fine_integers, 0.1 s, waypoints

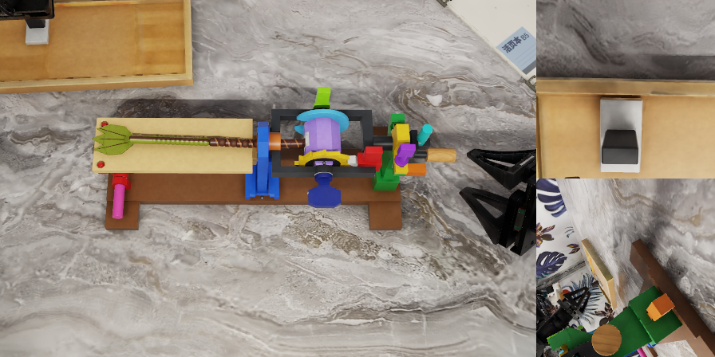R 296 -266 83, 61 67 -43, -55 -4 -84, 51. L 525 291 71, 31 2 -95, 8 -100 0, 43. Camera -4 -6 834, 36 -2 -93, 1 -100 3
29643,-26603,8287,-17074,10802,-2187,5140,52479,29085,7146,-30903,-1167,-4897,4277

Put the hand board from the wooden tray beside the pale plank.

29748,-25995,9573,-16520,10077,-1985,5164,52507,29064,7191,-30891,-1156,-4949,4394
